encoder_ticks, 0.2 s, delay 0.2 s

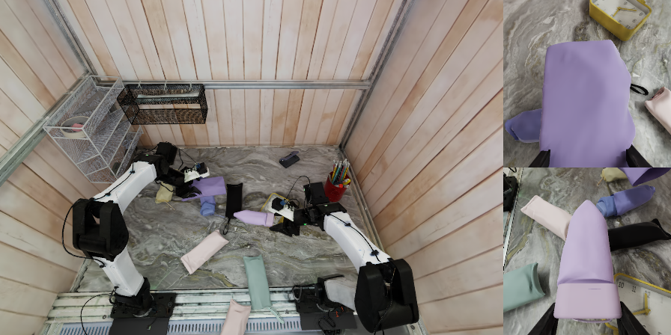R joints 8 70 43 -37 -49 -58, 233 -143 142, 17 79 -59, 98 -20 0, 52. L joints -10 104 87 -56 36 64, 373 140 155, 12 -62 -77, -98 -19 -1, 57. Camera -122 -52 880, 64 -2 -77, -2 -100 0
2144,2840,2532,1632,1496,1386,52,1939,3232,3035,1411,2459,2780,57

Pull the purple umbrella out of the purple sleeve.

2075,2737,2378,1674,1479,1368,11,1855,3424,3212,1624,2294,2366,54
